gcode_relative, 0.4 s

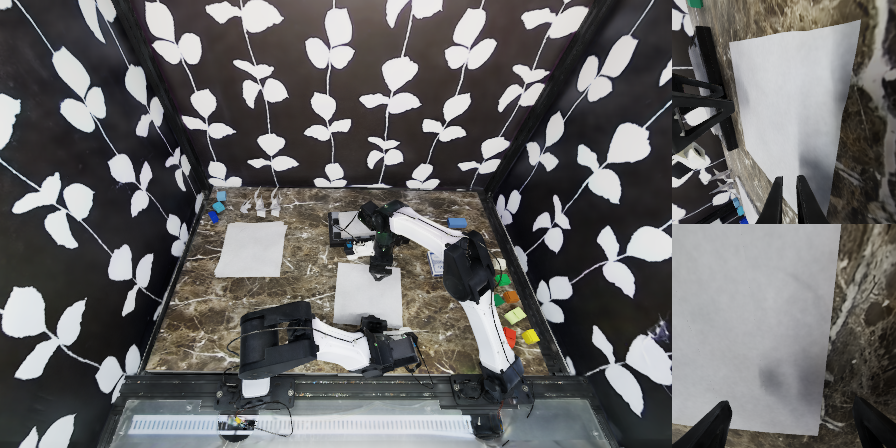R 351 -45 40, -11 3 -99, 98 -14 -11, 87. L 175 -6 46, 79 -10 -61, -60 8 -79, 10. Camera -134 115 885, 62 -2 -79, -2 -100 2

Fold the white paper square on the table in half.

T1 G91 G1 X-0.6 Y-0.3 Z-3.8 A-0.2 B0.0 C0.3 S88.0
T2 G91 G1 X27.8 Y37.0 Z-1.0 A-0.1 B0.0 C0.1 S0.0
